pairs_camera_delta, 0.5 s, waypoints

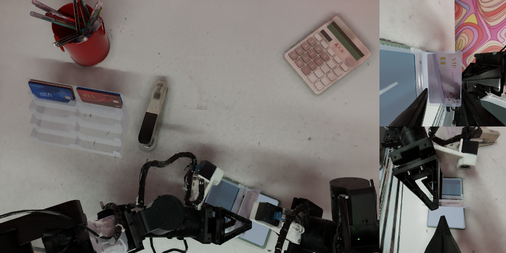R 143 179 719, -65 -1 76, 34 -90 28, 0. L 94 186 746, 95 9 31, 32 -10 -94, 55. Camera 817, -1 -24 -97

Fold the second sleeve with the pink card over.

R: position x=+1 y=-14 z=+23 rotation rx=+3.2 ry=+0.7 rz=+2.9 | L: position x=+0 y=+0 z=+0 rotation rx=+0.2 ry=-0.4 rz=+0.0 grip=-3
